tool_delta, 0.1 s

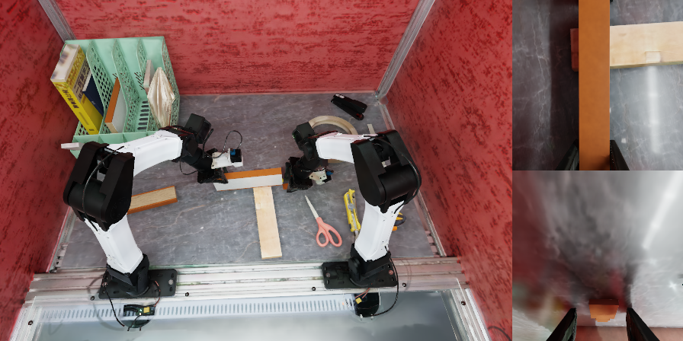R 120 833 471, -34 94 -1, 10 2 -100, 40. L -92 775 462, 53 85 2, 4 -1 -100, 22. Camera 848, 1 85 53, 100 -1 0

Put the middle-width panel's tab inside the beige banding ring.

R501503502499500500495 L500500500500500500478
